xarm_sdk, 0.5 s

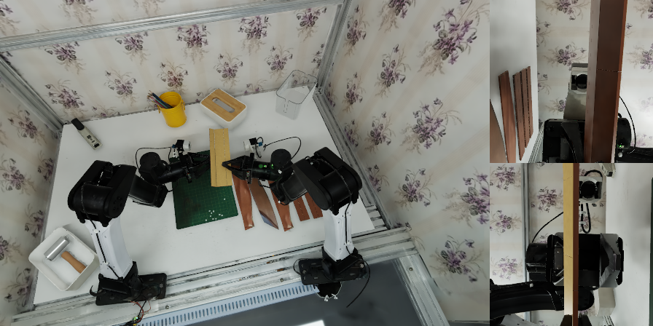R 331 -4 141, 26 97 0, 0 0 -100, 2. L 361 52 126, 27 -96 -2, 4 -1 100, 28. Camera -96 -36 877, 50 -3 -86, -9 -100 -1
right.set_servo_cartesian([330.8, -3.6, 141.1, -90.1, 0.2, -14.9])
right.set_gripper_position(18)
left.set_servo_cartesian([361.4, 52.4, 126.3, 91.1, 2.1, 15.5])
left.set_gripper_position(265)

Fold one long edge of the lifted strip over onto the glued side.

right.set_servo_cartesian([330.6, -3.7, 138.0, -90.7, 0.8, -14.9])
right.set_gripper_position(0)
left.set_servo_cartesian([361.6, 52.5, 130.3, 90.6, 1.3, 15.4])
